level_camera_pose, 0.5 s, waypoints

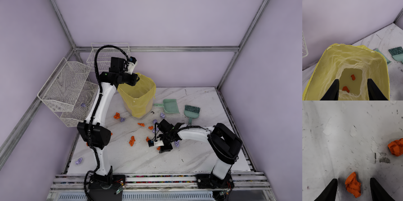R 58 882 317, -40 91 -11, -25 1 97, 51. L -97 559 630, 42 60 68, 86 -1 -52, 41. Camera 904, 0 78 63, 100 0 0
R515720329460591489475501597051 L476640408542560568586499448041

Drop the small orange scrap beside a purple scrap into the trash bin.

R515721329460591490476501597052 L476639407542560568586500448042
